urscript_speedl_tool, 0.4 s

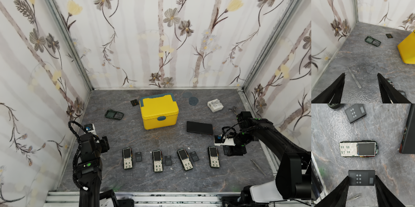R 367 817 349, -22 98 -1, 11 3 99, 54. L -303 741 372, -22 59 78, 96 0 27, 70. Camera 904, -1 78 63, 100 2 0

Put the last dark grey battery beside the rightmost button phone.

speedl(in_tool([-0.016, -0.018, 0.041, 0.01, 0.00, -0.01]), a=5) # right
rq_move(120) # right
speedl(in_tool([0.000, 0.000, 0.000, 0.00, 0.00, 0.00]), a=5) # left
rq_move(67) # left
